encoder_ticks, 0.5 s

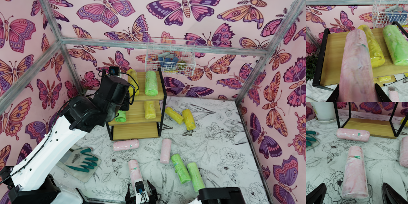R joints 99 104 47 0 66 54, 102 59 85, 87 35 -36, 38 -93 1, 84. L joints -41 84 111 -63 -37 -22, 337 153 423, 87 4 -49, 3 -100 -2, 41. Camera -102 2 882, 67 3 -75, 7 -100 3
3169,3235,2585,2045,2801,2660,84,1580,3009,3313,1326,1627,1794,41

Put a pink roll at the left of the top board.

3169,3235,2585,2038,2801,2660,84,1604,3040,3356,1270,1582,1732,24
